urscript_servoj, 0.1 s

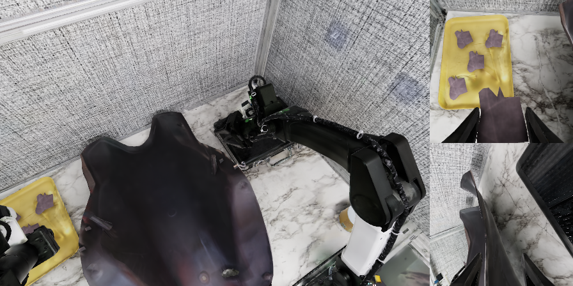R joints -2 112 81 -20 -37 58, 497 -231 139, 53 55 -64, -50 -41 -77, 47. L joints 0 98 76 -30 -5 -3, 451 314 166, 61 8 -79, 8 -100 -4, 52. Camera 152 -2 752, 46 -27 -85, -51 -86 -1
servoj([-0.0397, 1.9600, 1.4148, -0.3523, -0.6403, 1.0206]) # right
rq_move(123) # right
servoj([0.0020, 1.7087, 1.3202, -0.5200, -0.0827, -0.0487]) # left
rq_move(110) # left

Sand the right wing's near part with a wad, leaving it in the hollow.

servoj([-0.0581, 2.0468, 1.5671, -0.5577, -0.7545, 0.8881]) # right
rq_move(124) # right
servoj([-0.0523, 1.6199, 1.3970, -0.6680, -0.1885, -0.1559]) # left
rq_move(224) # left
